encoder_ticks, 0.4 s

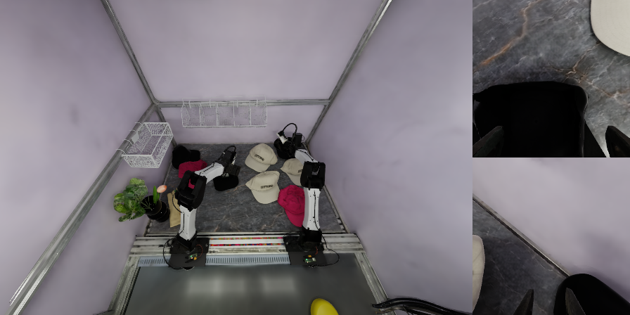R joints -6 145 119 -2 -34 -31, 679 -277 109, 79 47 -40, 58 -78 23, 32. L joints -27 116 82 -21 -3 -4, 457 83 56, 52 -20 -83, -37 -93 -1, 91. Camera -104 60 872, 63 -1 -77, -2 -100 0
1984,3698,3407,2026,1664,1701,32,1740,3372,2978,1808,2011,2005,91

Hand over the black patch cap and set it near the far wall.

1984,3698,3407,2027,1664,1701,32,1740,3389,2938,1836,2010,1998,91
